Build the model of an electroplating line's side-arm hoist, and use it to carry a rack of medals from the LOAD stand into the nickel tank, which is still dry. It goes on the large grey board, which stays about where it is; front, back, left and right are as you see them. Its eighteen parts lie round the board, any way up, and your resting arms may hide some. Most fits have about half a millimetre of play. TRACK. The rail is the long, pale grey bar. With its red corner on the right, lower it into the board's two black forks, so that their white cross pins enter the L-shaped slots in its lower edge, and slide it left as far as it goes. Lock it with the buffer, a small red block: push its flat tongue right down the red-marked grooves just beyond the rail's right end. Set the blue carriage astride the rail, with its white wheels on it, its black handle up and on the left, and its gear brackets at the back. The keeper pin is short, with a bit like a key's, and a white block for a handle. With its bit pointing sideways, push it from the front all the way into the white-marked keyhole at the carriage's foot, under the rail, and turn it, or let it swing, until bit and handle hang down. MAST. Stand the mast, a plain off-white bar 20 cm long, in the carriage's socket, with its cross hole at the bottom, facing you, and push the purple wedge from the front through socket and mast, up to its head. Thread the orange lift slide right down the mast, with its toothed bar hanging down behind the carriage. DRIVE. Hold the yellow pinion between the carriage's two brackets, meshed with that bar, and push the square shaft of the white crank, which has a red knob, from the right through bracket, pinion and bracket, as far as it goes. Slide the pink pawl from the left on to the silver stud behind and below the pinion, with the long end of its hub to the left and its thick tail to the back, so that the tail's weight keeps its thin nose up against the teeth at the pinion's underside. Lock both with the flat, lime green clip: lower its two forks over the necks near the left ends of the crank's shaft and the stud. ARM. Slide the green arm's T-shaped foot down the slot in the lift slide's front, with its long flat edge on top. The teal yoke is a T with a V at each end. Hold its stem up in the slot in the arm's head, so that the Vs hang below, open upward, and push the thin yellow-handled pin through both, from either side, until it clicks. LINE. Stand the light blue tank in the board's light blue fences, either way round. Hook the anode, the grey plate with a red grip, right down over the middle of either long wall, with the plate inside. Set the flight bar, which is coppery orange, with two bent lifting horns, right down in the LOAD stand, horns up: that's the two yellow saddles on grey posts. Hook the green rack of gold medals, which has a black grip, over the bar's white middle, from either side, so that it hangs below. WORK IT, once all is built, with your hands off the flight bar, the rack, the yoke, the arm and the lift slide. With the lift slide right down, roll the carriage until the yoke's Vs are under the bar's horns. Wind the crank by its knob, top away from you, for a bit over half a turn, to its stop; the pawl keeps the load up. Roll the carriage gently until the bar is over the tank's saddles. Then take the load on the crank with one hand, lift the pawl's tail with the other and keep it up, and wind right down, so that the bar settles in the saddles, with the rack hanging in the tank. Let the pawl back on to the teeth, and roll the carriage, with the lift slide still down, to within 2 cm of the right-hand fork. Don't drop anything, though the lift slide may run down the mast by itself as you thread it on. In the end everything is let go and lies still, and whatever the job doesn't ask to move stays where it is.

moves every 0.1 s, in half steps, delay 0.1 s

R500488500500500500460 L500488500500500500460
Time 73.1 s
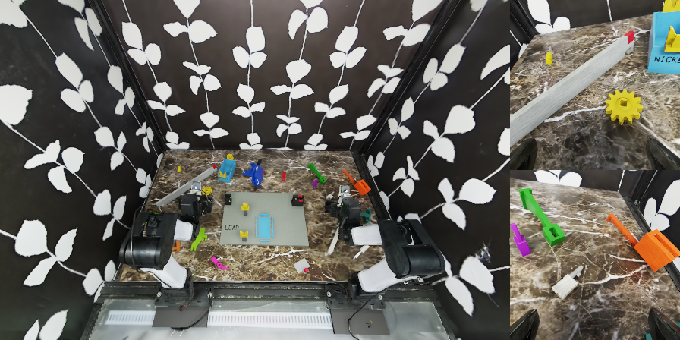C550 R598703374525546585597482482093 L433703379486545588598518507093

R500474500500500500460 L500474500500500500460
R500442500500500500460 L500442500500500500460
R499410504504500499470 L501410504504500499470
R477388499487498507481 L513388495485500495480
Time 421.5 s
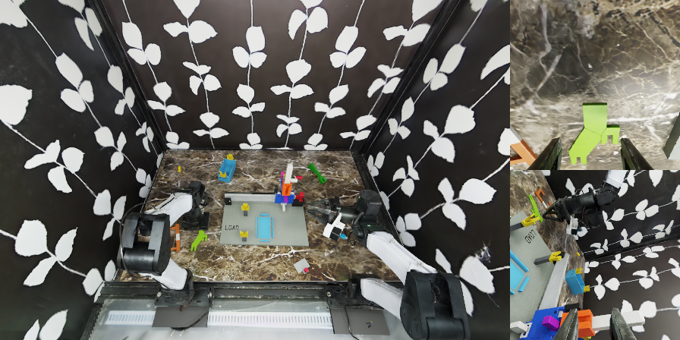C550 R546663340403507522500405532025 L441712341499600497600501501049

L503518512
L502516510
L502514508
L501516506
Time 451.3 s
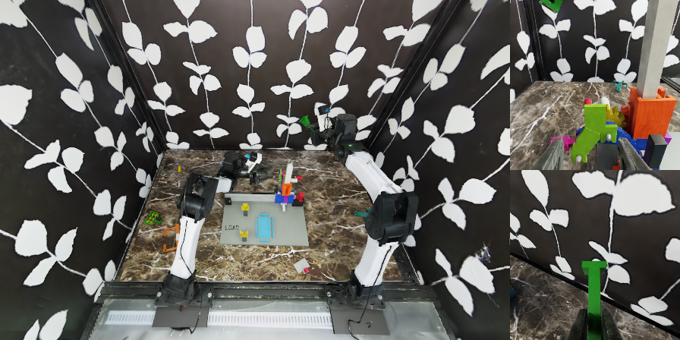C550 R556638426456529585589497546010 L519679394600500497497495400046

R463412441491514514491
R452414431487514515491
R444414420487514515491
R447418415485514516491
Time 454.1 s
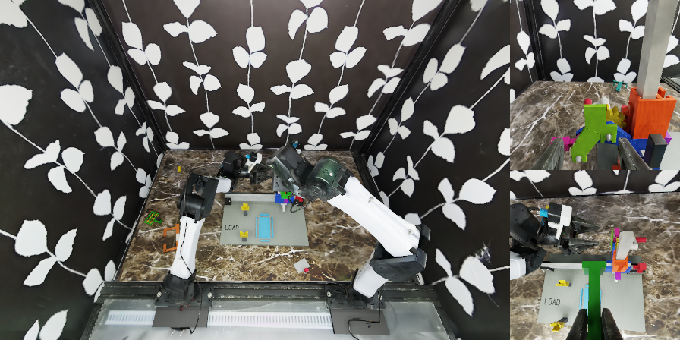C550 R523634352490573567599511504010 L519679394600500497497495400046

R570560513499512478491
R553532517503508485491
R532520526509504494491
R521512530512500499491
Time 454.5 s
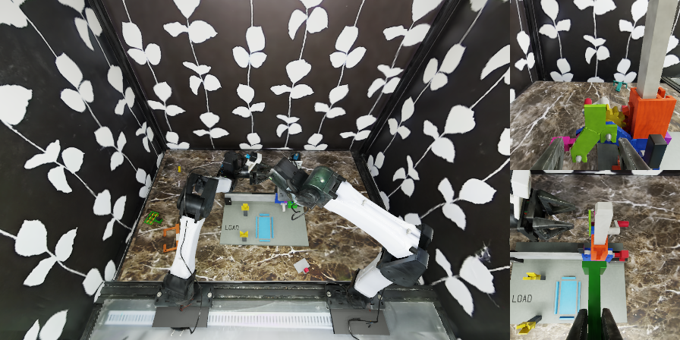C550 R530647352501578563600500498010 L519679394600500497497495400046

R522522534512500499491
R518516529510500500491
R511506524511498502491
R510496518511496504491
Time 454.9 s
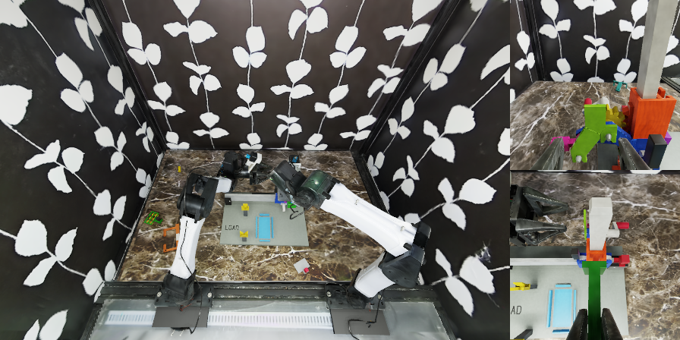C550 R531655357503577563600499497010 L519679394600500497497495400046

R513494514509498502491
R517488511509498502491
R516486507508498500491
R516488507508498500491
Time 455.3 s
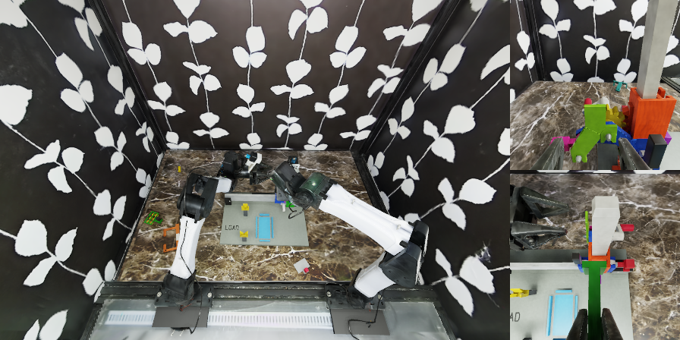C550 R531659360502577564600500497010 L519679394600500497497495400046

R515488505506498499491
R517486504506498501491
R517482502506498499491
R518482500506498499491
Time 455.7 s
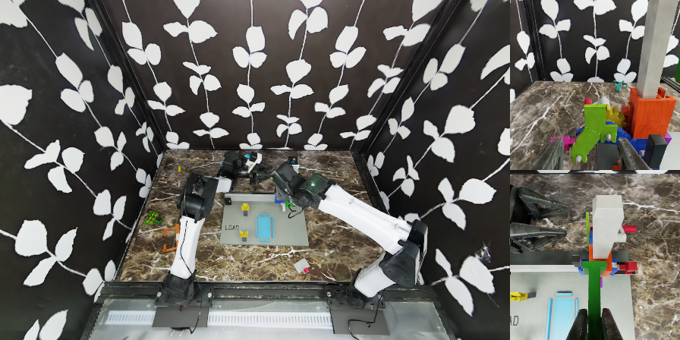C550 R531661361501576564600501497010 L519679394600500497497495400046

R516478497506498499491
R518476496506500499491
R518476496506500499491
R520476496506500499491
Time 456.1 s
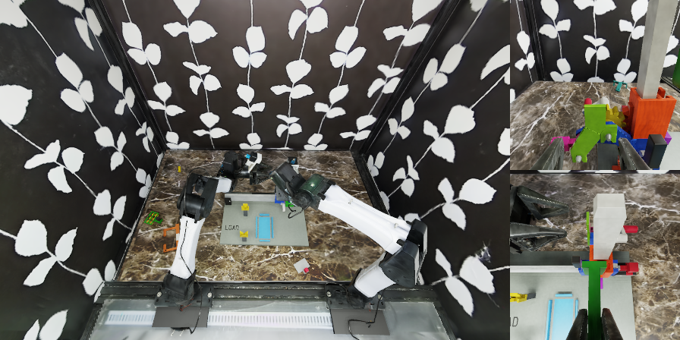C550 R531661362501576565600501498010 L519679394600500497497495400046

R518478496
R514484497
R508496498
R506502501
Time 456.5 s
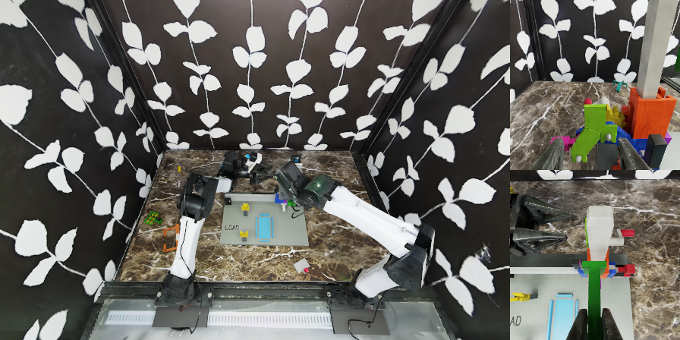C550 R532658361499575567600503499010 L519679394600500497497495400046

R506504501
R504504499
R502504500
R502504500
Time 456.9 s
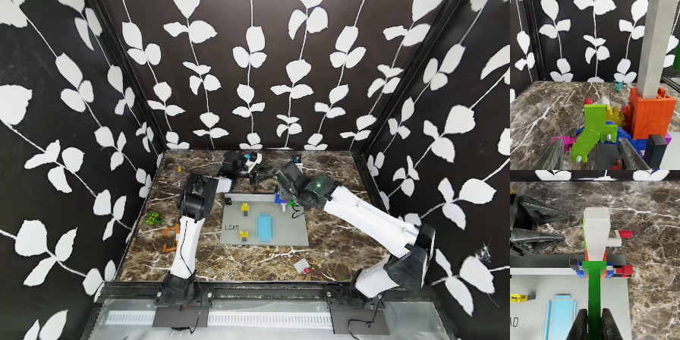C550 R533658361500574567600501498010 L519679394600500497497495400046

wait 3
R499508504
R498514509
R499520513
R498522517
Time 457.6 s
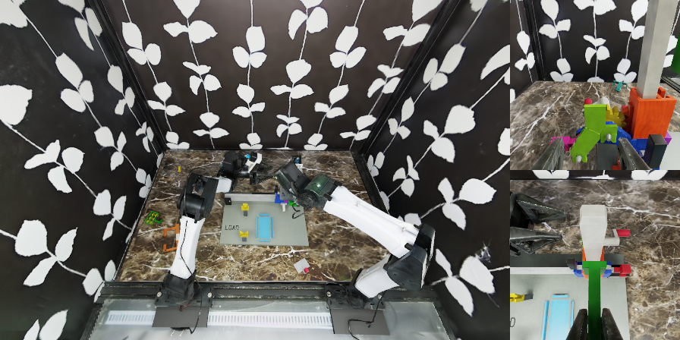C550 R534659361501575566600500498010 L519679394600500497497495400046

R492520520500498500491
R490518521
R485516517
R486514513
